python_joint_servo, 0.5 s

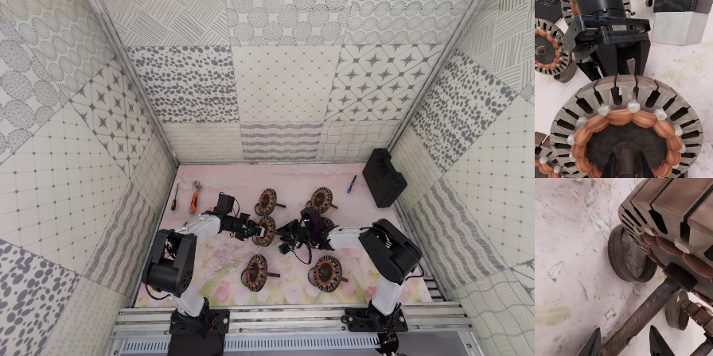R joints 36 107 47 18 -28 -88, 307 10 35, 25 76 -60, 59 37 72, 35. L joints -13 97 52 -21 50 94, 303 101 85, 8 -82 -57, -85 24 -47, 18. Camera -94 69 906, 63 0 -77, -1 -100 0
right.servo_j([0.625, 1.864, 0.816, 0.309, -0.494, -1.537])
right.gripper.move(0.035)
left.servo_j([-0.229, 1.685, 0.910, -0.360, 0.872, 1.648])
left.gripper.move(0.018)

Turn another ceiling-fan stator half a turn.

right.servo_j([0.628, 1.862, 0.813, 0.316, -0.487, -1.530])
right.gripper.move(0.034)
left.servo_j([-0.231, 1.680, 0.917, -0.366, 0.861, 2.041])
left.gripper.move(0.000)
